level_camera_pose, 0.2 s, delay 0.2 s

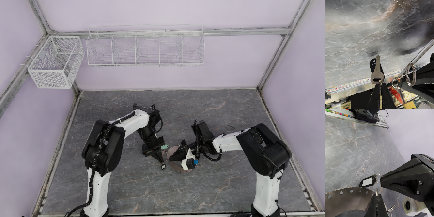R 40 803 373, -91 32 -28, -42 -74 52, 2. L -9 800 368, 41 79 -45, 91 -31 28, 2. Camera 871, 0 77 64, 100 0 0
R510701343409532472458426552002 L498700342541579455591469528002

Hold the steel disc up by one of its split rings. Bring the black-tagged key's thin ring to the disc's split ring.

R510700343410533472457426552000 L498700342541579454591469528000
